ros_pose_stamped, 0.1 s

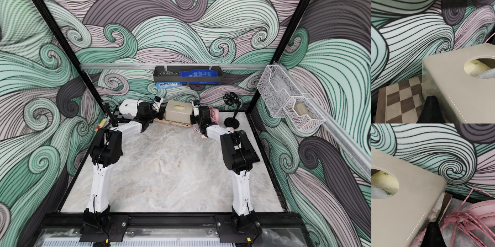R 597 -117 135, 87 32 -39, 34 -94 0, 0. L 630 74 149, 77 -59 -24, -61 -79 1, 0. Camera -58 -63 799, 65 0 -76, 0 -100 0
right_pose: {position: {x: 0.5974, y: -0.1171, z: 0.1346}, orientation: {x: -0.821, y: -0.143, z: -0.544, w: 0.097}}
right_gripper: {position: 0.0000}
left_pose: {position: {x: 0.6302, y: 0.0744, z: 0.1489}, orientation: {x: 0.747, y: -0.251, z: 0.582, w: 0.200}}
left_gripper: {position: 0.0000}

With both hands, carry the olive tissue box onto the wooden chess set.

right_pose: {position: {x: 0.6281, y: -0.0981, z: 0.1580}, orientation: {x: -0.793, y: -0.178, z: -0.568, w: 0.129}}
left_pose: {position: {x: 0.6531, y: 0.0670, z: 0.1563}, orientation: {x: 0.734, y: -0.274, z: 0.582, w: 0.216}}
